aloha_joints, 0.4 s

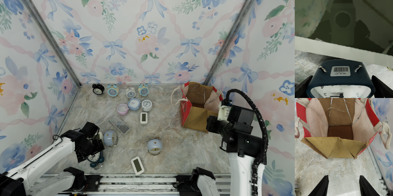R joints -19 49 65 -61 -4 -3, 230 -372 273, 67 -17 -72, -24 -97 0, 50. L joints -16 65 33 -57 0 -47, 143 264 39, 0 0 -100, 51 -86 0, 92. Camera -46 -48 796, 63 0 -78, 0 -100 0
[-0.282, 1.135, 0.569, -0.992, -0.004, -0.815, 1.00, -0.331, 0.863, 1.135, -1.073, -0.067, -0.060, 0.54]

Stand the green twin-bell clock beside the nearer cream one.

[-0.281, 1.135, 0.568, -0.991, -0.004, -0.815, 0.71, -0.331, 0.863, 1.135, -1.075, -0.067, -0.060, 0.54]
